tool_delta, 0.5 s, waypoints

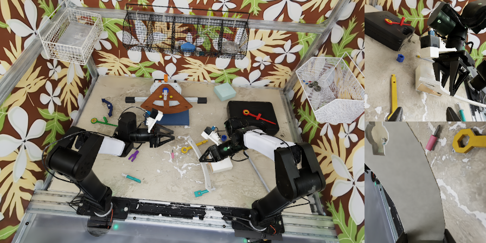R 113 796 360, -78 61 -15, 49 74 46, 34. L -27 733 439, 99 12 8, 13 -49 -86, 46. Camera 876, 2 82 57, 100 -3 0

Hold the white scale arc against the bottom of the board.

R507490483519507496466 L509509525483503501501
